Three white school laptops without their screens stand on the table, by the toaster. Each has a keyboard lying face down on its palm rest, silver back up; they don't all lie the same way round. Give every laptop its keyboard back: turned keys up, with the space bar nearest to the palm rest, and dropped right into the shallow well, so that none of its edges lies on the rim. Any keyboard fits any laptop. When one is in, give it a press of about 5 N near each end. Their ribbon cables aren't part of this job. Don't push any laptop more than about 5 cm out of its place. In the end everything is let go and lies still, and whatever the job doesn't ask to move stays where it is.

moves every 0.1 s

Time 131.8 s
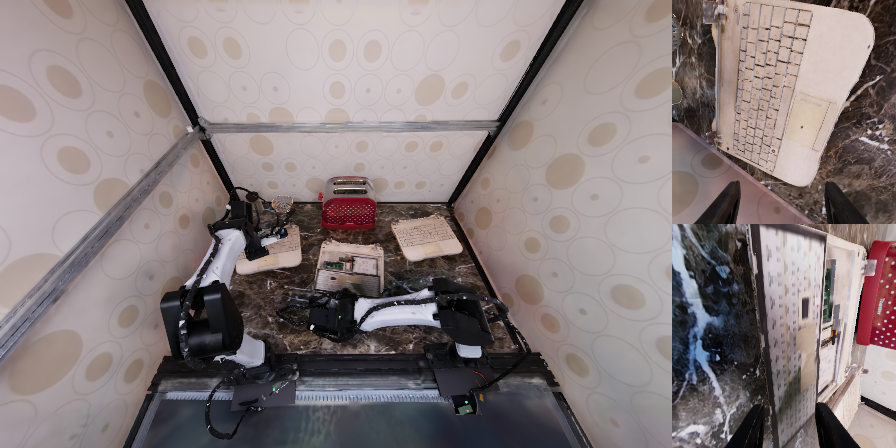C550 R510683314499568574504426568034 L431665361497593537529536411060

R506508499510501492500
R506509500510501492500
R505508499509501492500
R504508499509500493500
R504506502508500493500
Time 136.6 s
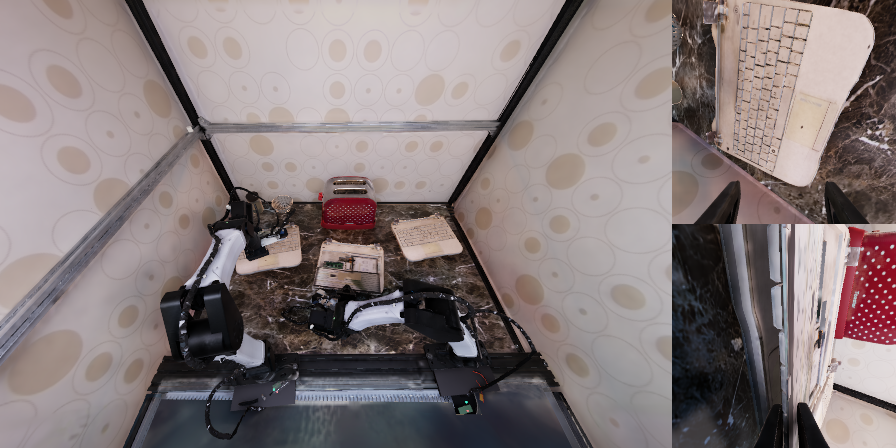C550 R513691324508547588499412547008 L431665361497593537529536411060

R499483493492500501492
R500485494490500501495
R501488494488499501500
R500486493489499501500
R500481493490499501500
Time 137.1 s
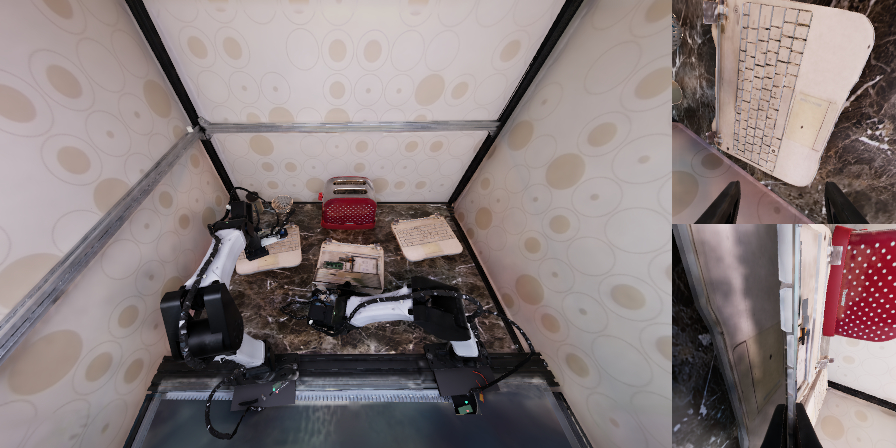C550 R513685325509549587499413549004 L431665361497593537529536411060

R498484493491499501498
R499486494493499501498
R499488495495499502498
R499488495495499502498
R499488495495499502498
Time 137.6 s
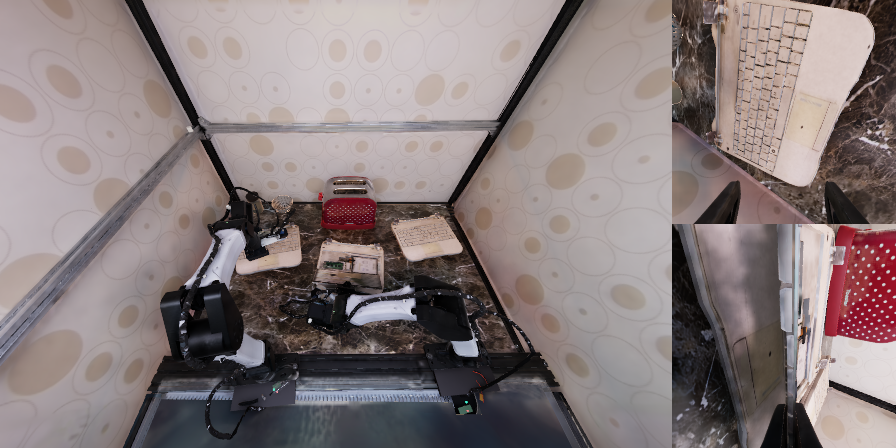C550 R513684325509551585498414552004 L431665361497593537529536411060

R499488495495499502498
R499490496496499502498
R497492499
R497494501
R497495502502501502498
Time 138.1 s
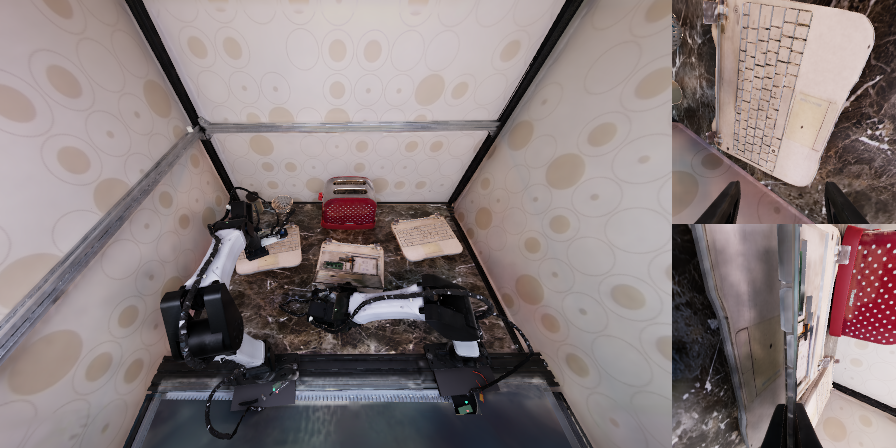C550 R513682323509556582498417556004 L431665361497593537529536411060

R497496502502501502498
R498497502
hold
hold
hold
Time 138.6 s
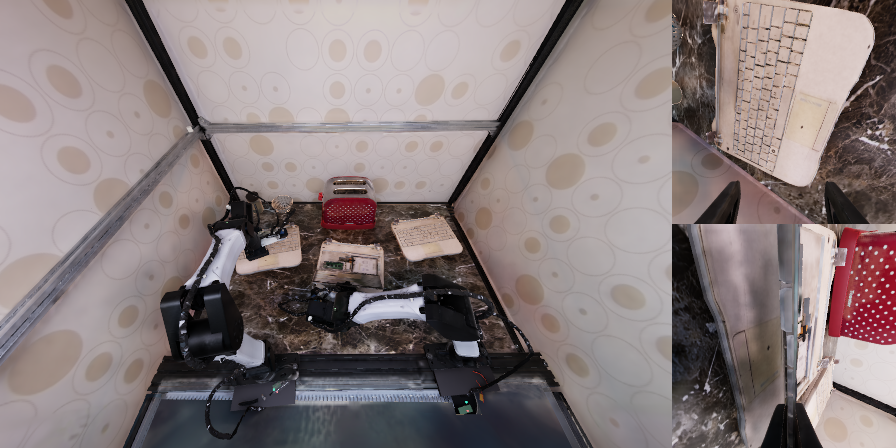C550 R513681323508556582499417556004 L431665361497593537529536411060

R501493502494500501498
R501487503486499502498
R501481505479499503498
R501479507475498503498
R502485507472497502498
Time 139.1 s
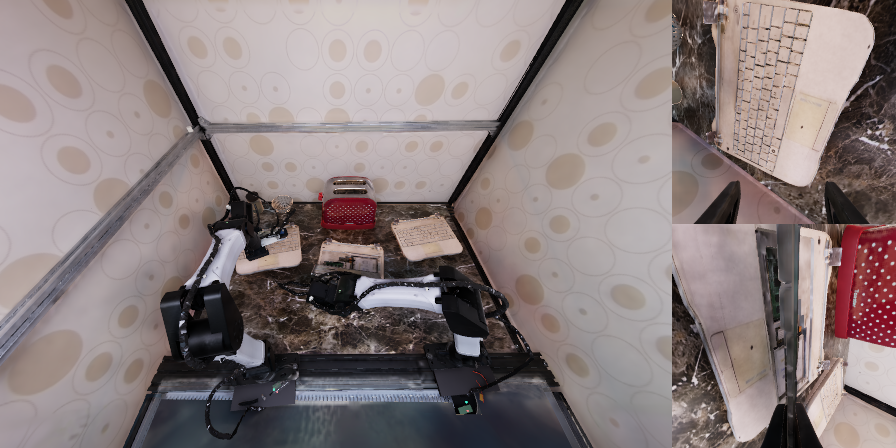C550 R512673327506568573506427568004 L431665361497593537529536411060

R504493505470496500498
R505499504469495500498
R505500504468495501498
R504503504468494502498
R502506504467493502498
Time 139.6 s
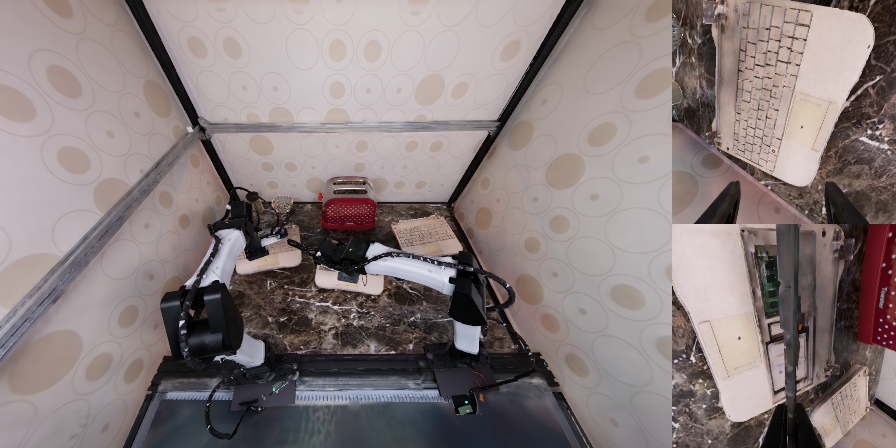C550 R515664336502587549511451586004 L431665361497593537529536411060

R501513503468493501498
R499520499470492499498
R499522494473492498498
R498520490479493498498
R498517490481494499498
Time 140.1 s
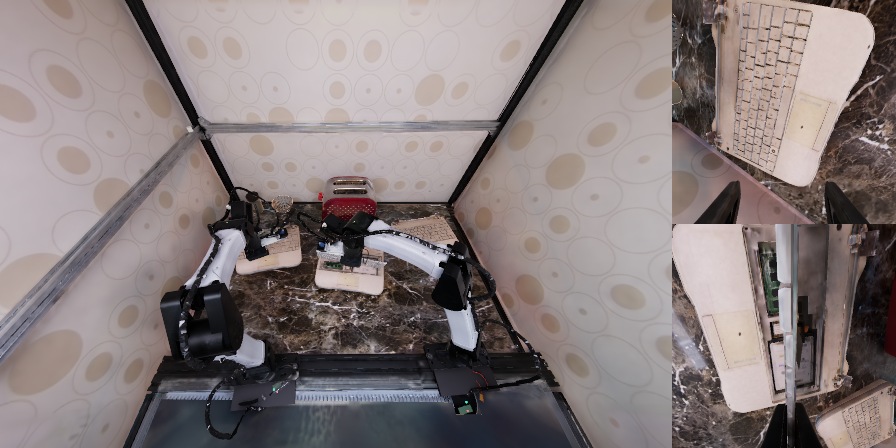C550 R516663342499596527510473596004 L431665361497593537529536411060

R497516492482494500498
R497516495482495501498
R499518498482496501498
R499518497482496501498
R497517494484496500498
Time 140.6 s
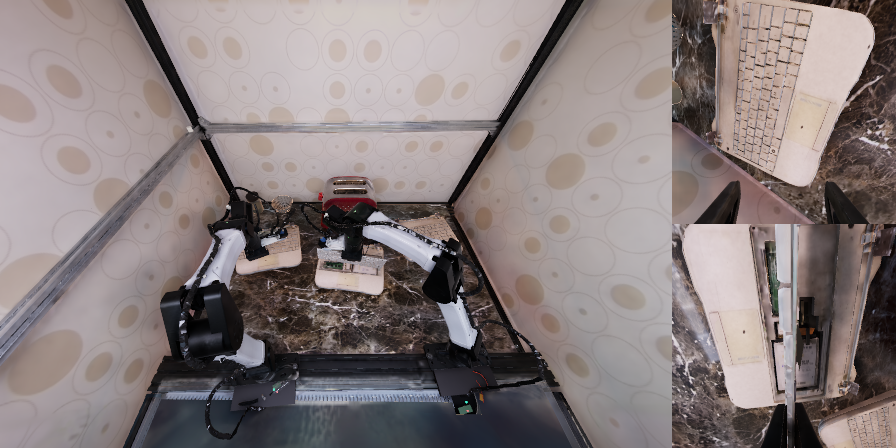C550 R517663345497599516509484598004 L431665361497593537529536411060

R496516490487496500498
R496516488489496499498
R496515489491496500498
R495515490492496500498
R495515491492496500498
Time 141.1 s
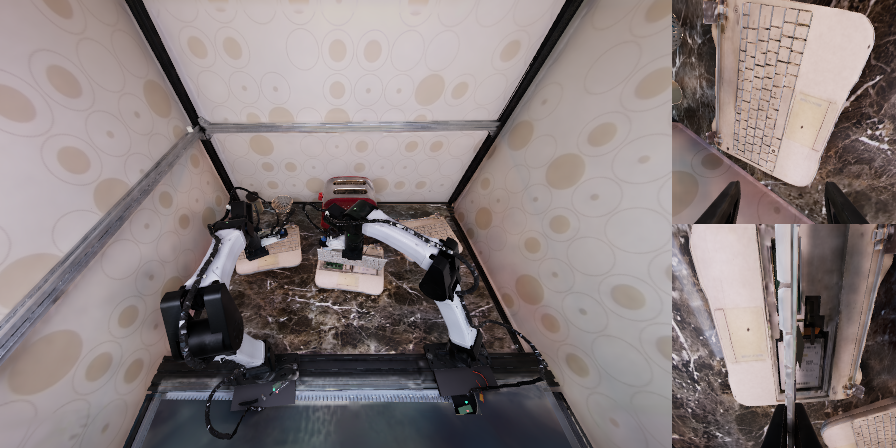C550 R517664344497599511508489599004 L431665361497593537529536411060

R496514492493497500498
R497510494495498500498
R499504497
hold
hold
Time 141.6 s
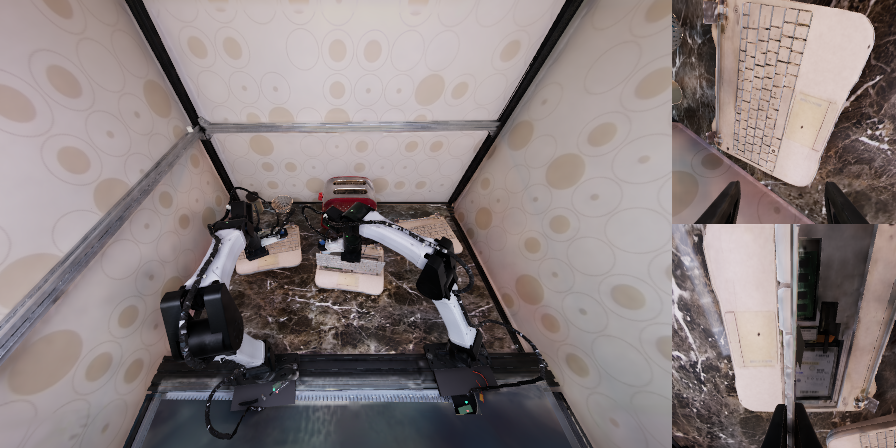C550 R516666343497600506506494600004 L431665361497593537529536411060

hold
hold
hold
hold
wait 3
R500505500
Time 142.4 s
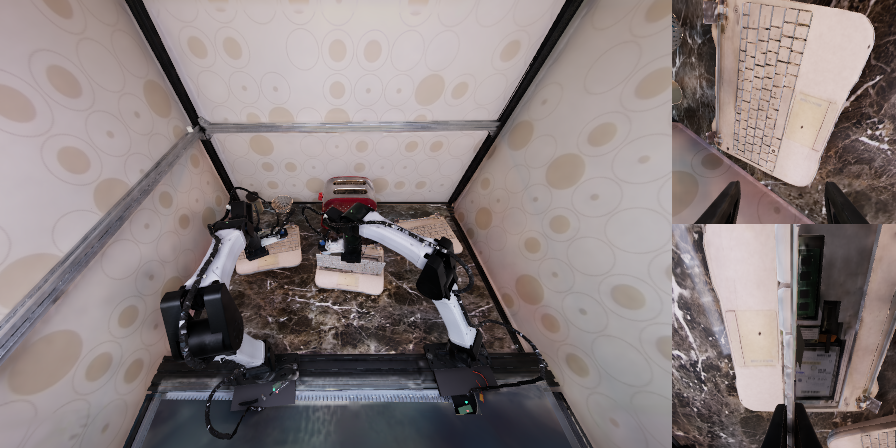C550 R516667342497600505506495600004 L431665361497593537529536411060

R499510500500500499498
R499511500
R496507502
R497506502
R498503502503499502498
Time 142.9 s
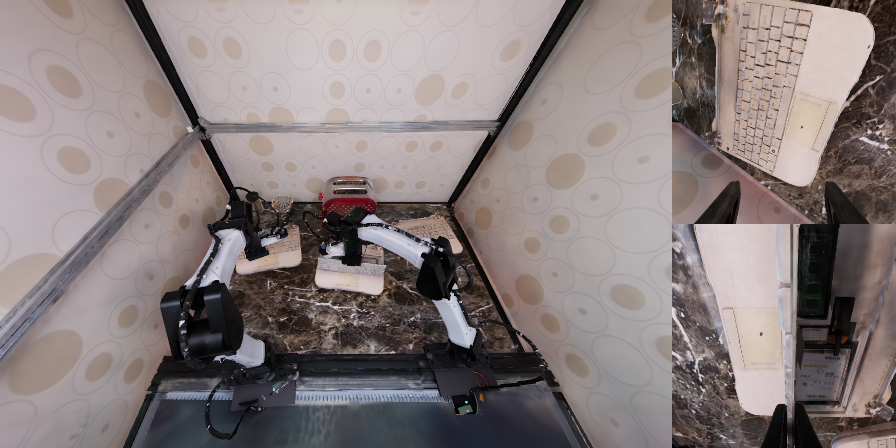C550 R517671342500600503505497600004 L431665361497593537529536411060

R500501501503499502498
R502500500
R503495499
R505495498502500501498
R504496498
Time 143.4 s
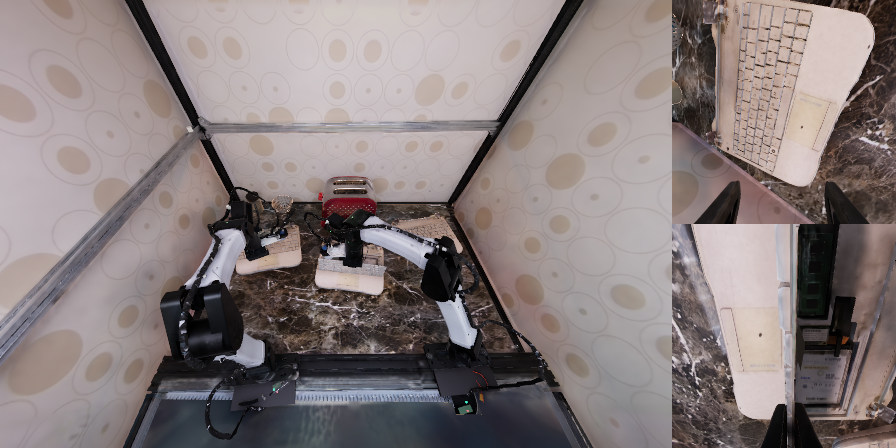C550 R518672341498600505505495600004 L431665361497593537529536411060

R503497499
R503497499
R503497499
R503497499
R503497499
R503497499
R503497499
R503498499
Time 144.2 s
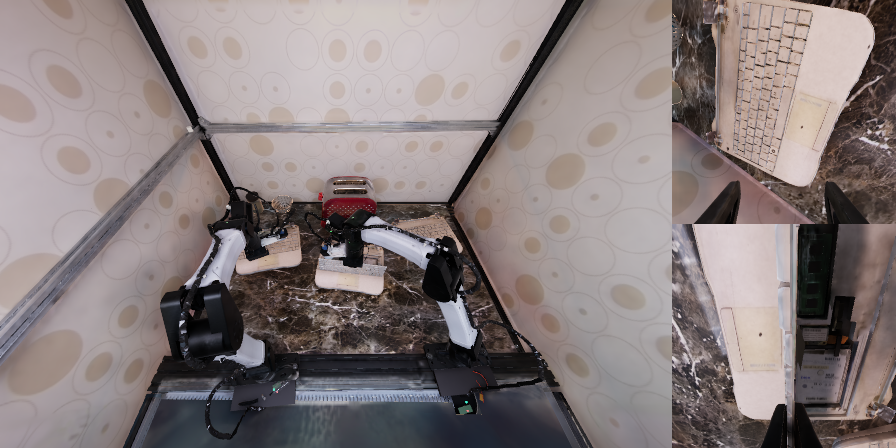C550 R518672341497600506505495600004 L431665361497593537529536411060

R503498499
R502498499
R502498499
R502498499
R502498499
R502498499
R502498499
R502498499
R502498499
R502498499
R502498499
R502498499
R502498499
R502498499
R502498499
R502498499
R502499499
R502499499
hold
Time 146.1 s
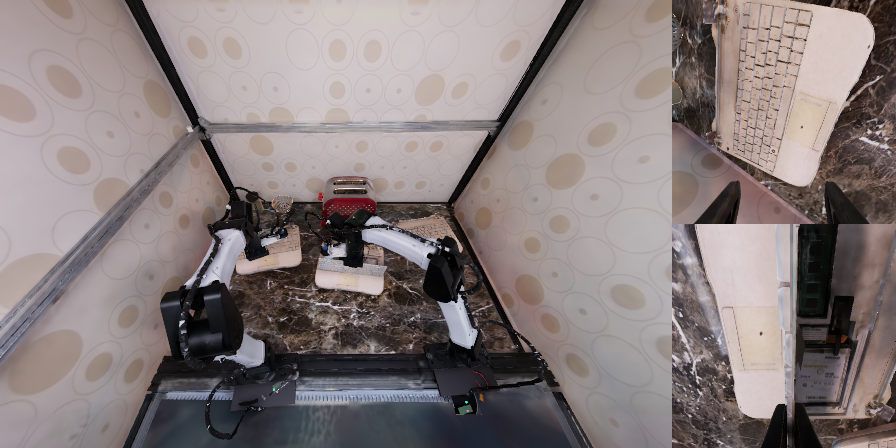C550 R518671341497600506505494600004 L431665361497593537529536411060

hold
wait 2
R498507506500500503514
R495512512500499506509
R493513511501499507505
R486515520503499509504
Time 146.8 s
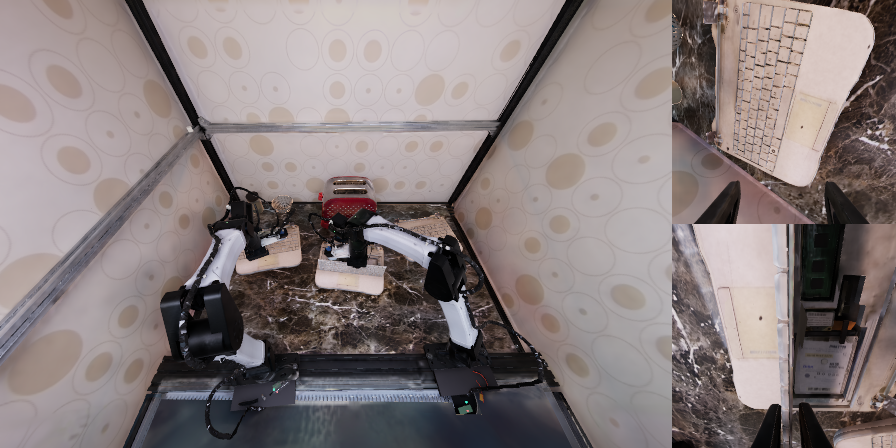C550 R523672341501600503505497600013 L431665361497593537529536411060

R481515524504499510506
R478514527505499511500
R476514526505499511500
R475516526505499511511
R474519525504499510511
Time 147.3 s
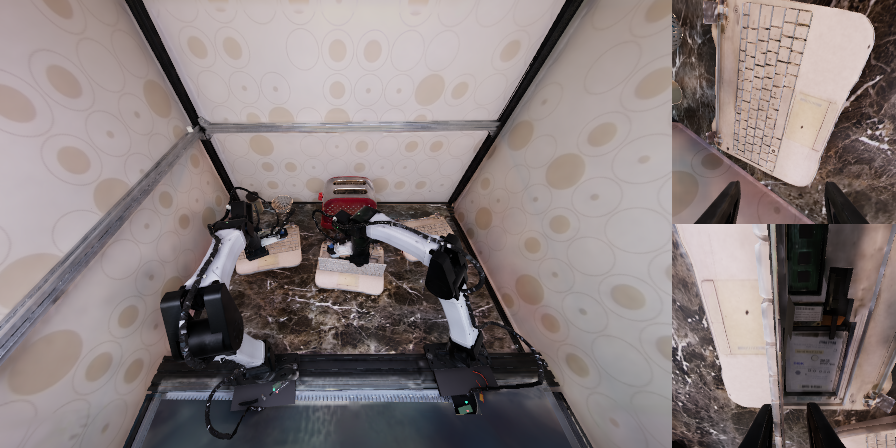C550 R524672344500600503505497600025 L431665361497593537529536411060

R474522524504499510506
R475524524503499509500
R475526524503499509500
R475525523503499509500
R475523521503499509500
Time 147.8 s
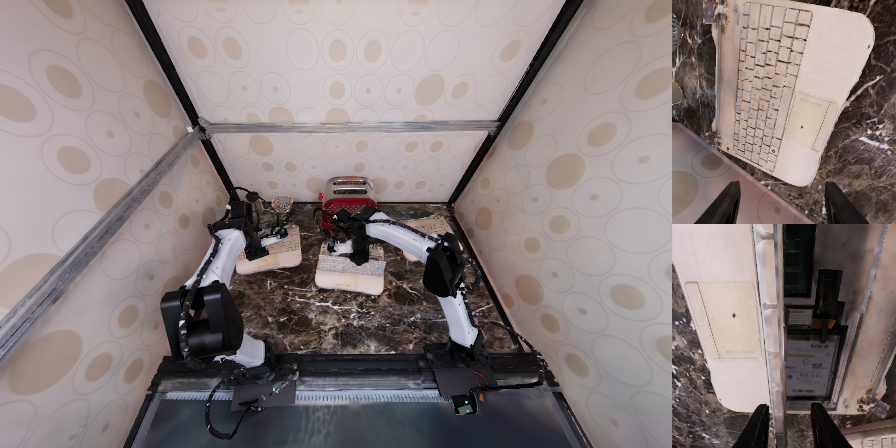C550 R524674346500600503505497600028 L431665361497593537529536411060

R474520519504499509500
R474519518504499509500
R474519517503500509500
R474519517503500509500
R476517515503500509500
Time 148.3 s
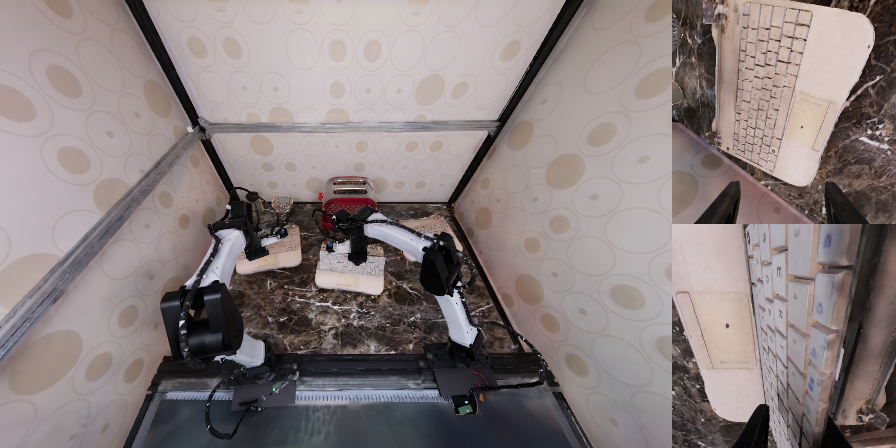C550 R523677348499600503504497600028 L431665361497593537529536411060

R480511513504500508500
R484504510504500507500
R486503509504500506500
R489503508503500505500
R493503506502500503500
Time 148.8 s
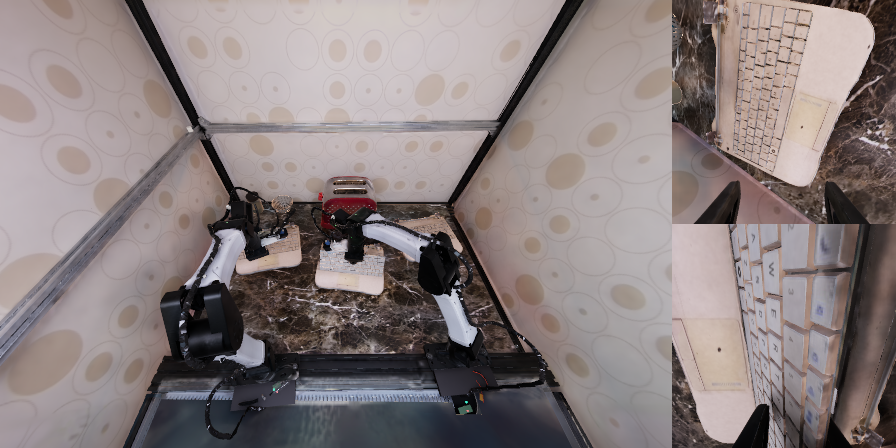C550 R519679350493600506505494600028 L431665361497593537529536411060

R497503503
R499502501
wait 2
R502501498
R502500498
R502501498
R502500499
R502500499
R502500499
R501500499
R501500499
hold
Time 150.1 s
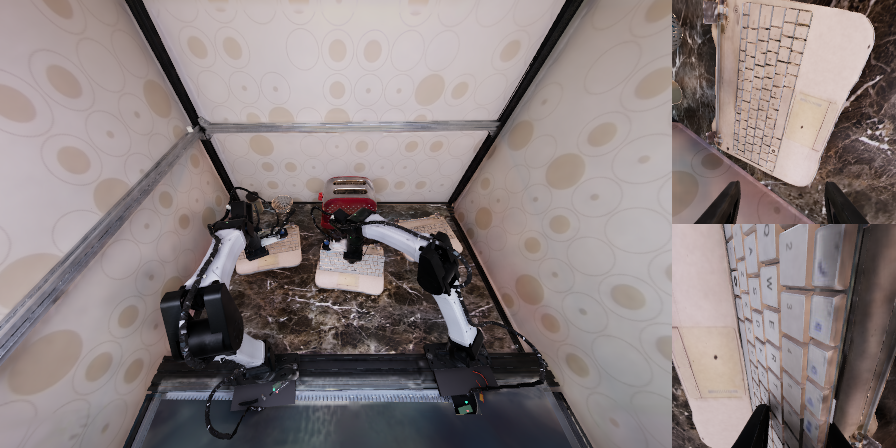C550 R518679351492599507505494600028 L431665361497593537529536411060

hold
hold
R501504502500500500518
R501509504500500500518
R500513505501500501523
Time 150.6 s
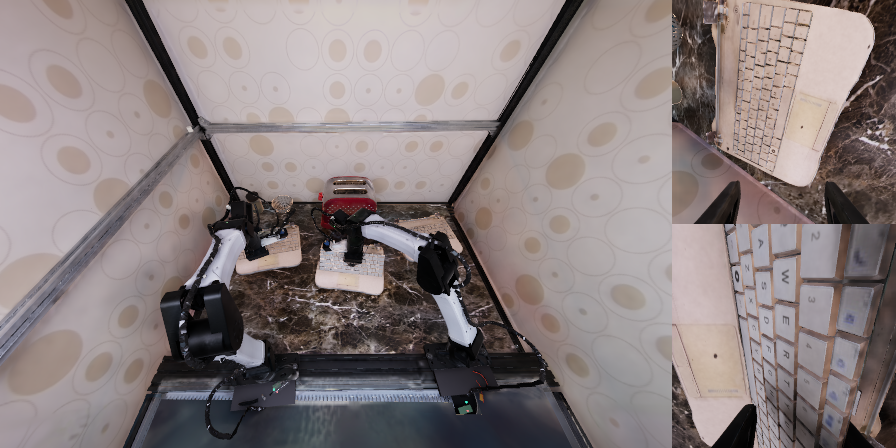C550 R519680351493600505505495600049 L431665361497593537529536411060

R500515507501500501515
R499513507501500501508
R497510508502500502509
R497509506501499502508
R497509507
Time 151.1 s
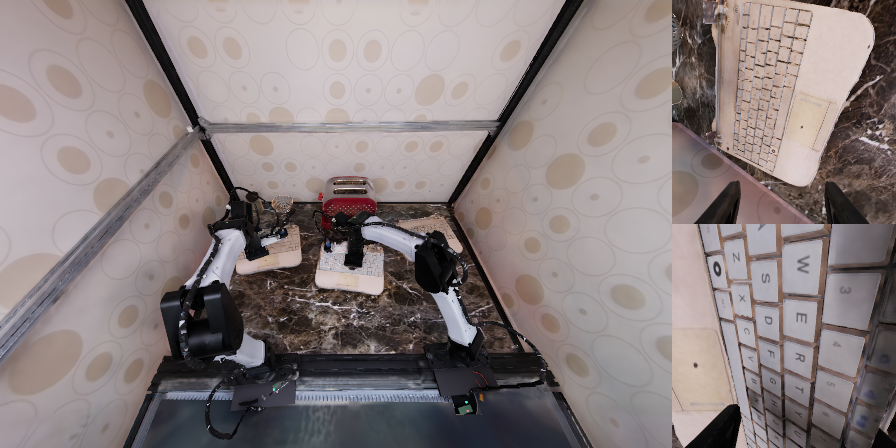C550 R520685352494600505505495600068 L431665361497593537529536411060

R497507506
R497508505
R496507503
R497506502
R497504501
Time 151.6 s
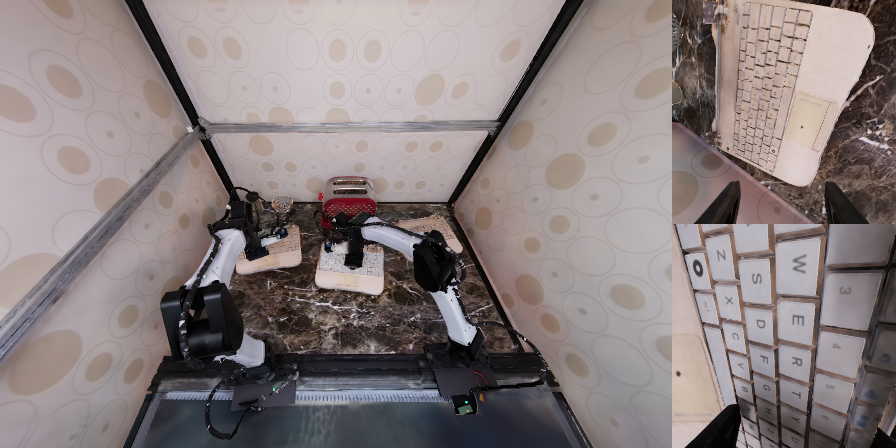C550 R520687354493600506505495600068 L431665361497593537529536411060

R497503501
R497502501
R497501501
R497501501
R497501501
R497501501
R498501500
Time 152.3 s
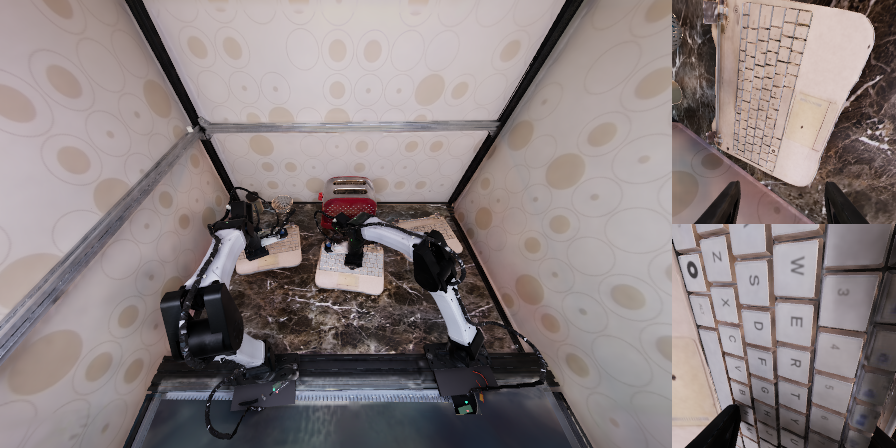C550 R520688354492600506505494600068 L431665361497593537529536411060

hold
hold
hold
hold
R499499499500500500527
R499499499500500500527
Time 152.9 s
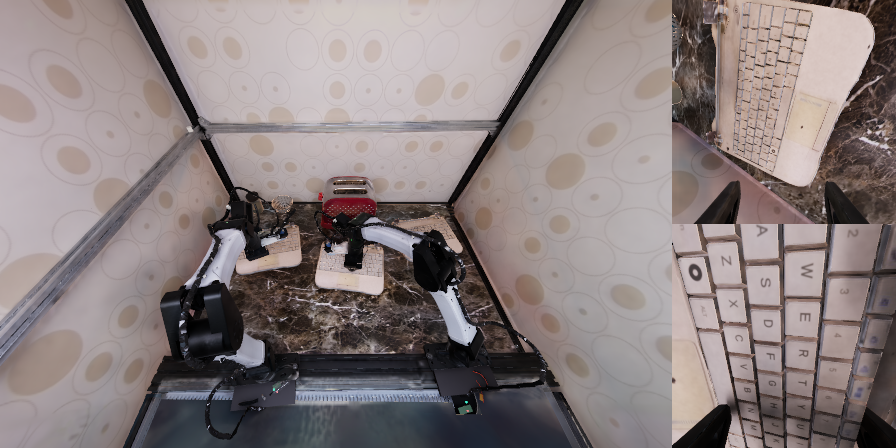C550 R519688354492599505505495600088 L431665361497593537529536411060

R500498500501500500514
hold
R500498501
R499496502
R500495507
R501494512
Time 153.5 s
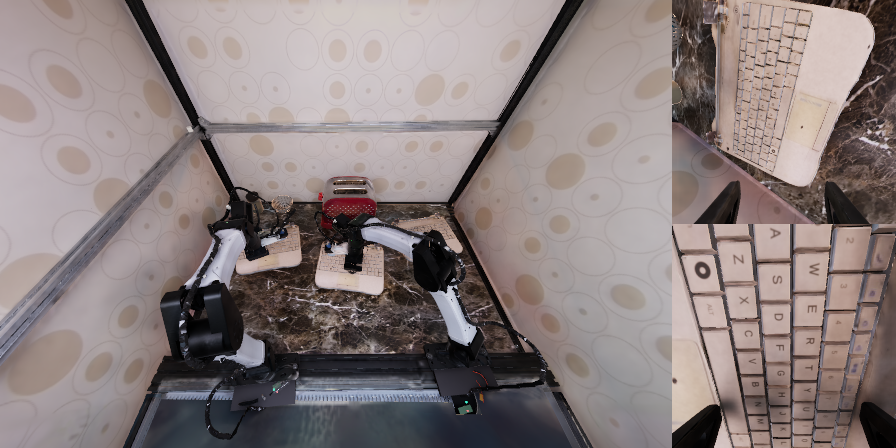C550 R519688354491600505504495600095 L431665361497593537529536411060

R502481512508502500500
R505471510513503500500
R510463502517503500500
R510450498521503502500
R507443495524503504500
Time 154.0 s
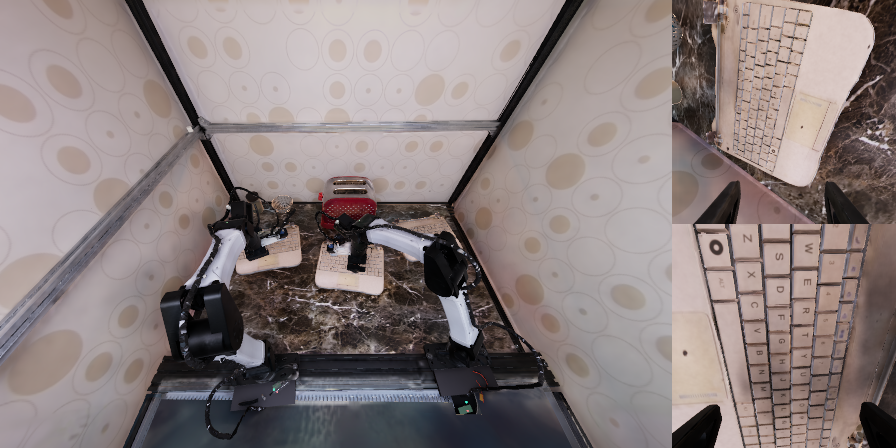C550 R522681351493598516504484599095 L431665361497593537529536411060

R506445495525504505500
R505463500519504504500
R503478506513505502500
R501488511508505502500
R501492509506504501500
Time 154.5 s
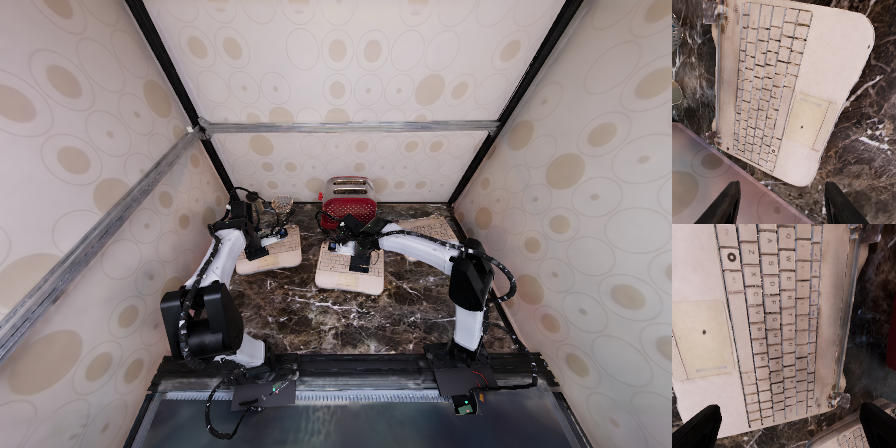C550 R523672349490594531505469595095 L431665361497593537529536411060

R501492507505503501500
R501493506504503501500
R501493505503502501500
R501494503502501501500
R500494502
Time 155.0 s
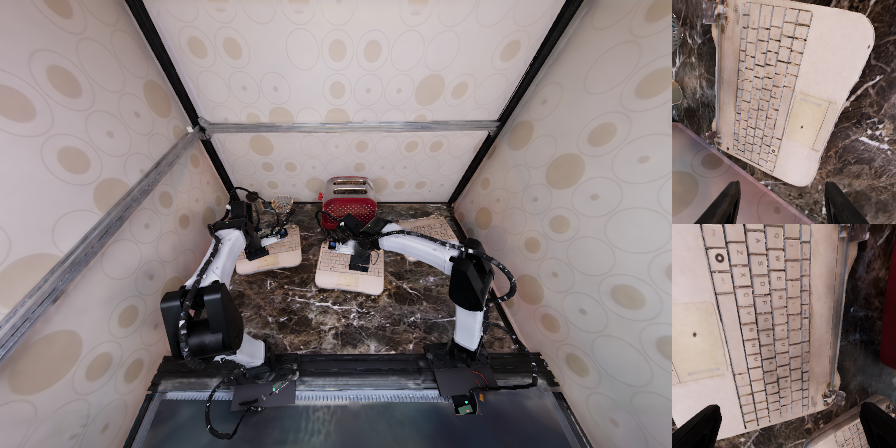C550 R524672350491594534507467594095 L431665361497593537529536411060

R500495501
R500495501
R500496501
R500498501
hold
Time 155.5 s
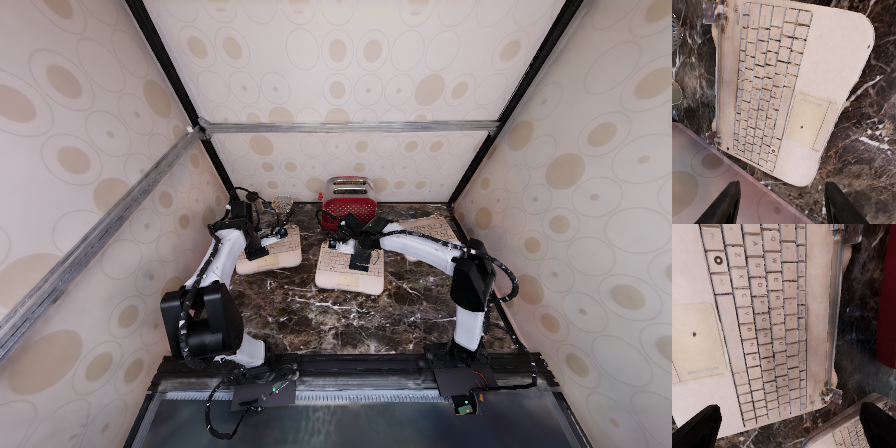C550 R524671350491593535508466594095 L431665361497593537529536411060

hold
hold
R513506499500500499460
R527512497500501498460
R527512496500500498460
R530514498500500497460
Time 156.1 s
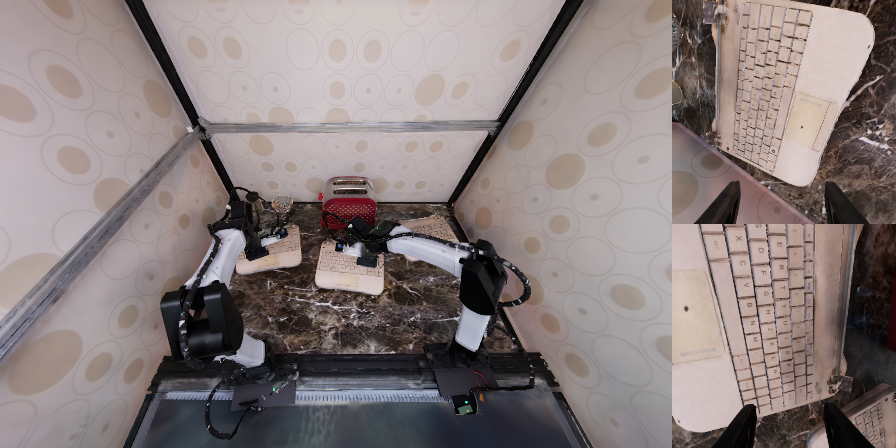C550 R531673348493594534509466594036 L431665361497593537529536411060

R529516500501499497460
R524515498500499497474
R525519499500499497492
R521520500501498497500
R521521499500498497500
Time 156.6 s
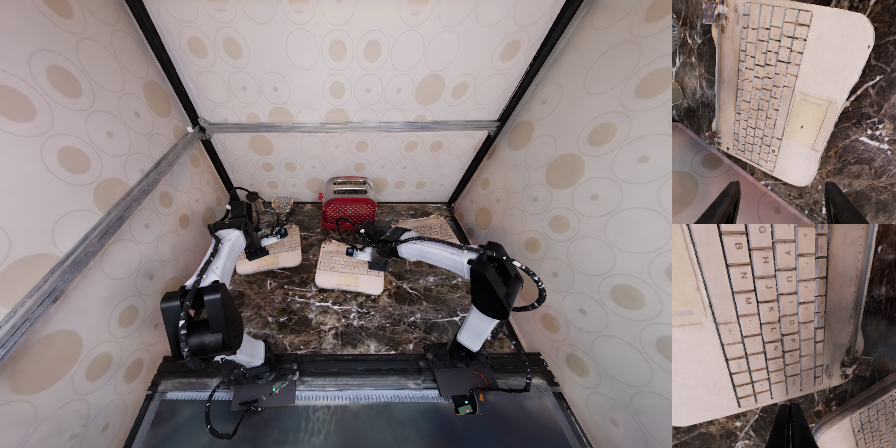C550 R541680347496594534509467594000 L431665361497593537529536411060

R513521501500498497500
R505519504
R501516503
R501518501
R502519500
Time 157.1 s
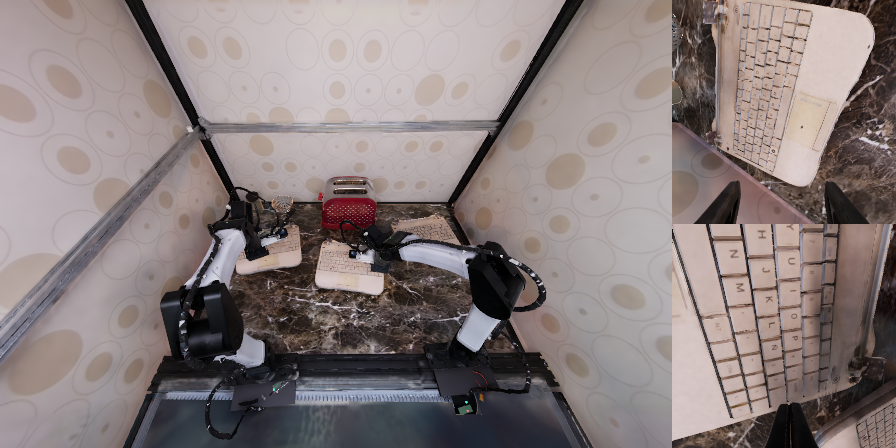C550 R543684348495593536509465593000 L431665361497593537529536411060

R502521499
R503520499498499497500
R503521499498499497500
R504524498497499497500
R505526498497499496500
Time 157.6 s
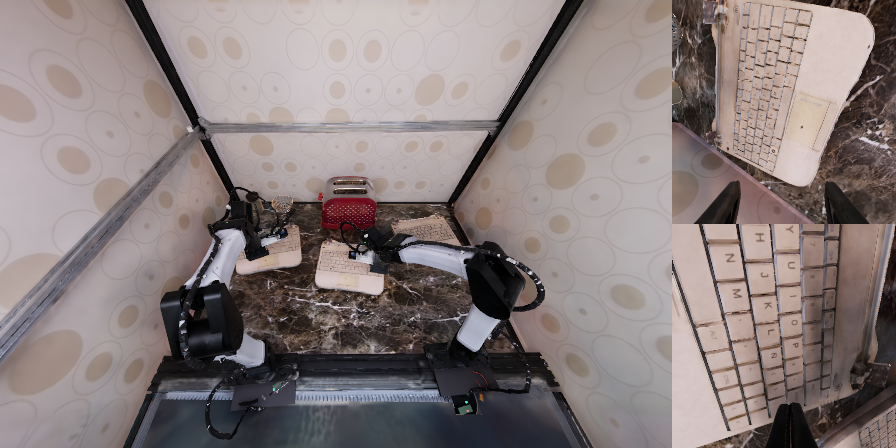C550 R542686349494593537509463593000 L431665361497593537529536411060

R505525497496499496500
R504521498496499496500
R504518497497499496500
R504517497497499497500
R505516497497499496500
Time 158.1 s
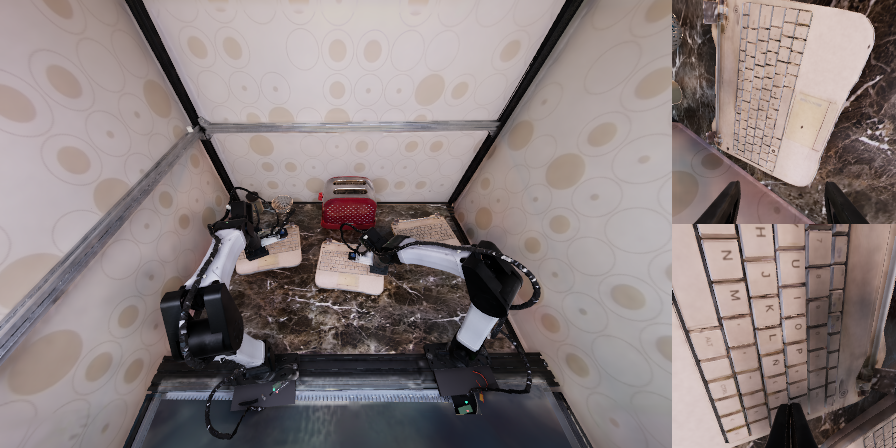C550 R542688349494593537509463593000 L431665361497593537529536411060

R505516496496499496500
R505516496496499496500
R505514496497499497500
R504509497498499498500
R502503499
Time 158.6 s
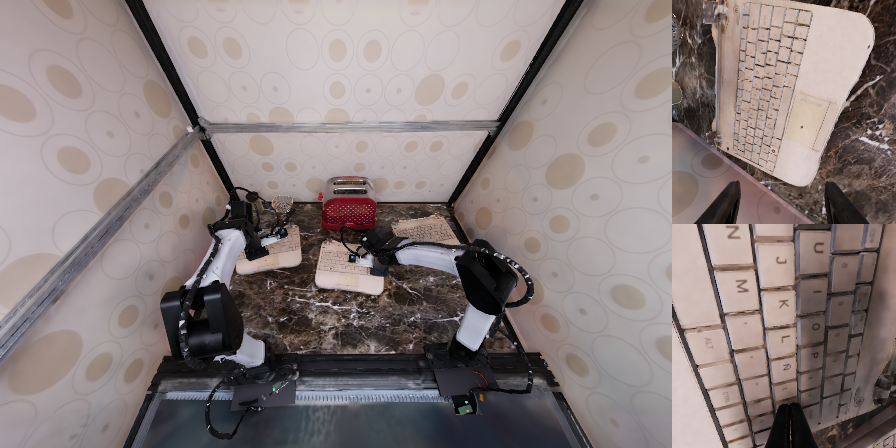C550 R543691348496594535507465593000 L431665361497593537529536411060

R501502499
R501502499
R501502499
R501502499
R501502499
R501501499
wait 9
R501502499
R500503499
R500503499
R501503499
R501503499
R501503499
R500503499
R500503499
R501503499
R501503499
R497487499
R494471498
R480465501500500502500
R465462506502500505500
